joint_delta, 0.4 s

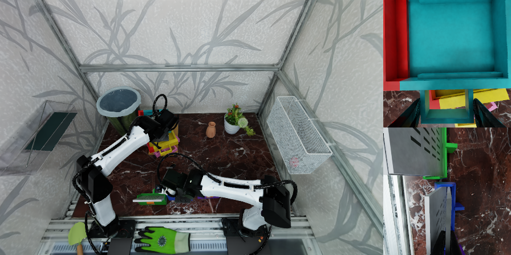R joints 70 85 64 -49 7 -21, 133 -3 133, 23 27 -94, 97 -3 23, 4. L joints -39 106 104 -68 -33 -41, 381 118 235, 57 26 -78, 21 -96 -16, 63. Camera -116 -58 893, 64 -1 -77, -1 -100 0

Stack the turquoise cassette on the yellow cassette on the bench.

R500500500500500500496 L473534531446567383487
